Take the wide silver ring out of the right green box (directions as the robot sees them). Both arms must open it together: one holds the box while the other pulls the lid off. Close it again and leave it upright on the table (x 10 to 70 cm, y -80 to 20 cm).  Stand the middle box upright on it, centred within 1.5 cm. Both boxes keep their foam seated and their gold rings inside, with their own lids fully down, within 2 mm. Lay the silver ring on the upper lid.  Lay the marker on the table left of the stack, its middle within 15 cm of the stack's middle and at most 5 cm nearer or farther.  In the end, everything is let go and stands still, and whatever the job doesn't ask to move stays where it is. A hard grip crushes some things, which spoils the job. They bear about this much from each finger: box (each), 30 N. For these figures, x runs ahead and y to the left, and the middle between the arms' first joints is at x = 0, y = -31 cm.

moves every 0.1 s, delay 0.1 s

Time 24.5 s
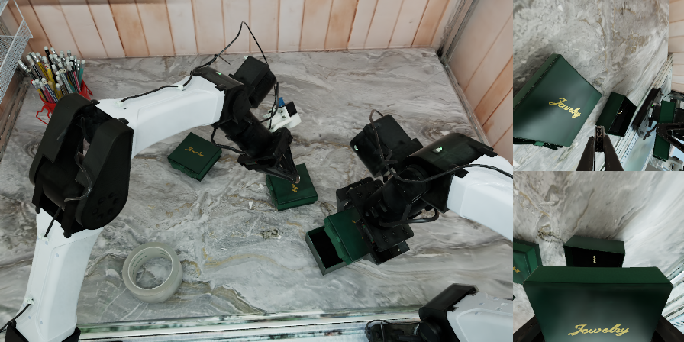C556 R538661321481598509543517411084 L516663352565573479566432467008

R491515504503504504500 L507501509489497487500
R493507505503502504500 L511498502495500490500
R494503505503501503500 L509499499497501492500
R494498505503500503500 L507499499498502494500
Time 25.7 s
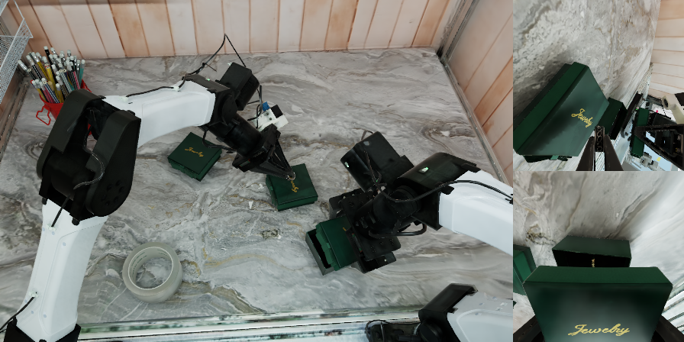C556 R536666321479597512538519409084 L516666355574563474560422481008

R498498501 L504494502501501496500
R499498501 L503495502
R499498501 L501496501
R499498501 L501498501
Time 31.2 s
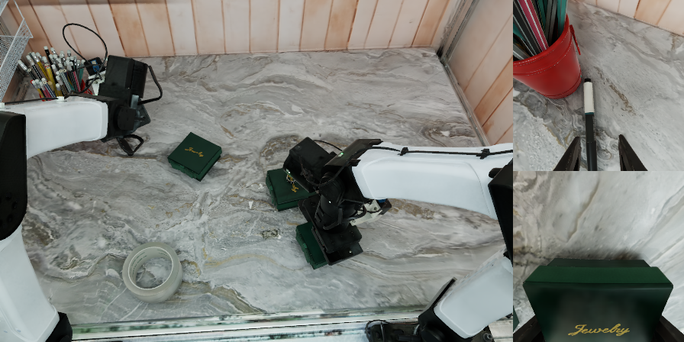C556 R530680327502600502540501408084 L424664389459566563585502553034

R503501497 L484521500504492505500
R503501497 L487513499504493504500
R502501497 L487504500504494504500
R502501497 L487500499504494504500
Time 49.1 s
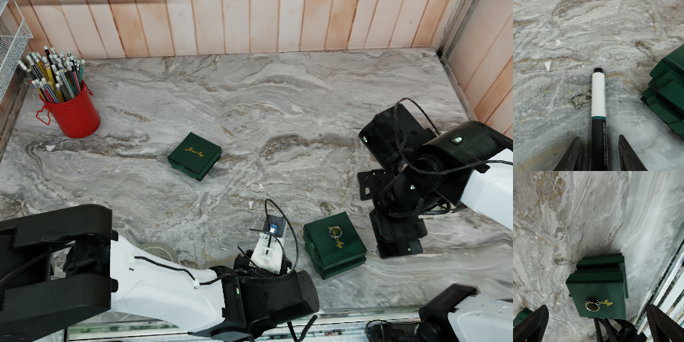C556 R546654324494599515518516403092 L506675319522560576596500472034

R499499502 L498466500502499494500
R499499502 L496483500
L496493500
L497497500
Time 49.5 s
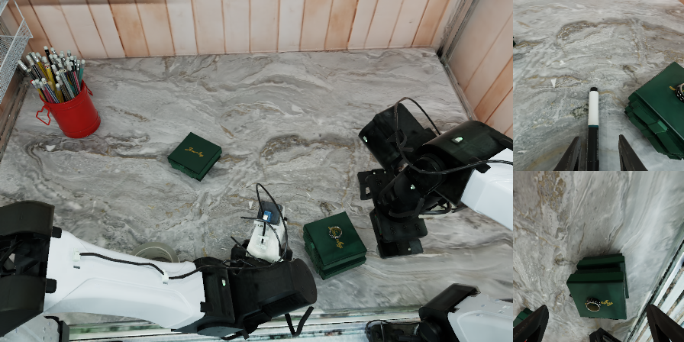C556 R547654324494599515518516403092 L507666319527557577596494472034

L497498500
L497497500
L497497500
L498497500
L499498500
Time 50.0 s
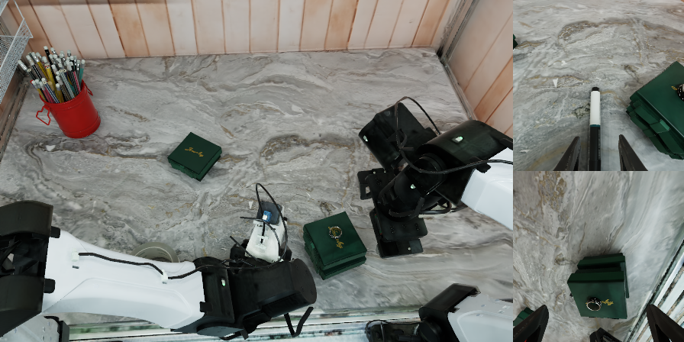C556 R546653324494599515518516403092 L507665319526557578596494472034

hold
hold
hold
hold
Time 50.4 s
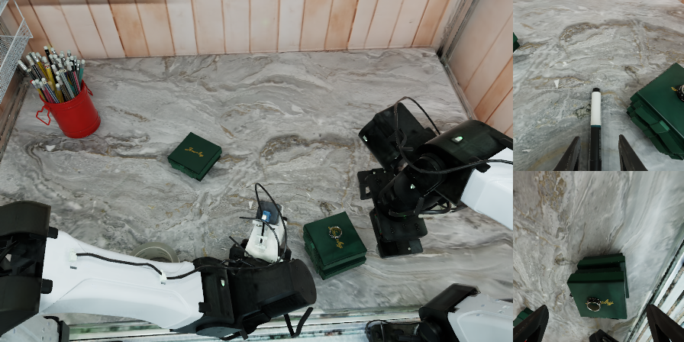C556 R546654324494599515518516403092 L506665319526557578596494472034

hold
hold
hold
hold
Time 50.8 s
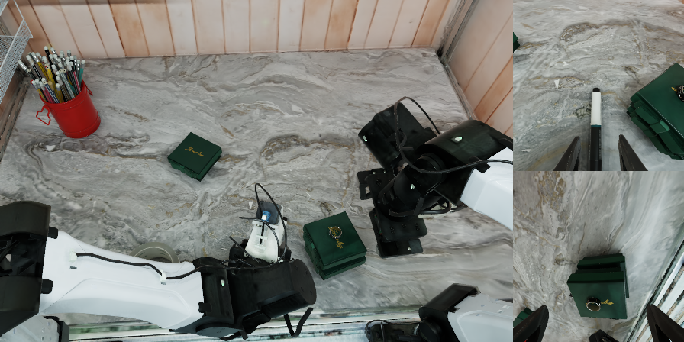C556 R546654324494599515518516403092 L506665319526557578596494472034

hold
hold
hold
hold
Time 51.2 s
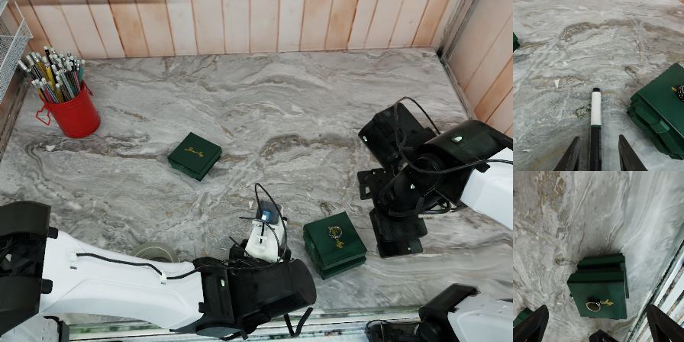C556 R546654324494599515518516403092 L506665319526557578596494472034

hold
hold
hold
hold
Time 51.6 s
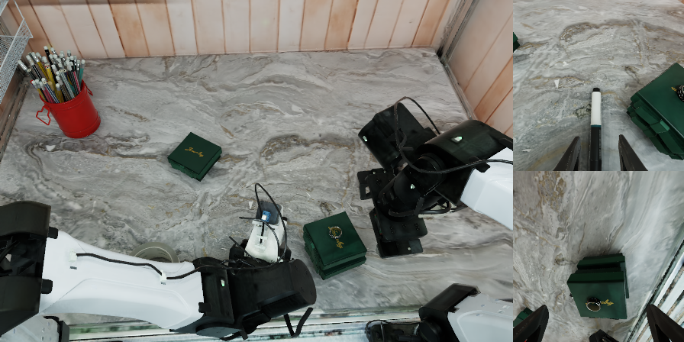C556 R546654324494599515518516403092 L506665319526557578596494472034

done
